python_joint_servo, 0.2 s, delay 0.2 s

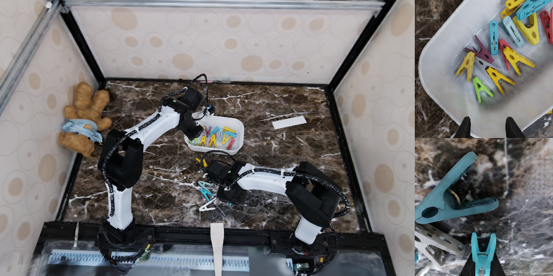R joints 58 101 55 -45 0 71, 149 -67 14, -2 -1 -100, -23 -97 1, 17. L joints -29 115 92 -49 3 22, 396 80 102, 25 -20 -95, -77 -63 -7, 35. Camera -126 17 961, 50 1 -87, 3 -100 0
right.servo_j([1.008, 1.769, 0.967, -0.785, -0.005, 1.244])
right.gripper.move(0.017)
left.servo_j([-0.501, 2.008, 1.605, -0.853, 0.056, 0.387])
left.gripper.move(0.035)

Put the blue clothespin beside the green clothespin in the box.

right.servo_j([0.942, 1.657, 1.110, -1.032, 0.019, 1.152])
right.gripper.move(0.000)
left.servo_j([-0.514, 1.672, 1.237, -0.907, 0.011, 0.470])
left.gripper.move(0.036)
